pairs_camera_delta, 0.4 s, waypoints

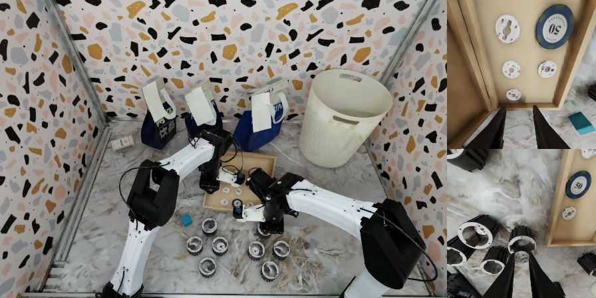R 139 243 842, -4 60 80, 11 -79 60, 23. L -44 135 958, -2 63 78, -11 77 -63, 42. Camera 868, 2 -63 -78

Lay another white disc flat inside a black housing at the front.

R: position x=+0 y=+0 z=-1 rotation rx=+0.2 ry=-0.2 rz=-0.1 grip=-11 | L: position x=+9 y=+5 z=+15 rotation rx=+0.3 ry=+0.9 rz=+0.0 grip=+1
